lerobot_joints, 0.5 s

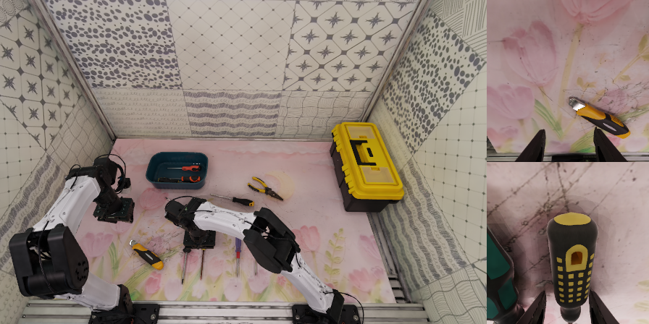R joints 62 133 109 -66 1 61, 215 90 15, 0 -1 -100, 0 -100 1, 44. L joints 10 89 71 -71 -1 10, 262 351 113, -1 0 -100, -2 -100 0, 49. Camera -119 -42 902, 63 -1 -78, 0 -100 1
{"right_j1.pos": 61.6, "right_j2.pos": 133.1, "right_j3.pos": 109.0, "right_j4.pos": -65.6, "right_j5.pos": 1.0, "right_j6.pos": 61.2, "right_grip.pos": 48, "left_j1.pos": 9.8, "left_j2.pos": 89.2, "left_j3.pos": 70.8, "left_j4.pos": -71.5, "left_j5.pos": -1.4, "left_j6.pos": 10.3, "left_grip.pos": 53}

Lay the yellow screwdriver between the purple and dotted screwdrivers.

{"right_j1.pos": 61.4, "right_j2.pos": 131.1, "right_j3.pos": 116.8, "right_j4.pos": -76.2, "right_j5.pos": 0.8, "right_j6.pos": 60.9, "right_grip.pos": 48, "left_j1.pos": 3.0, "left_j2.pos": 91.4, "left_j3.pos": 73.1, "left_j4.pos": -71.5, "left_j5.pos": -1.5, "left_j6.pos": 23.3, "left_grip.pos": 53}
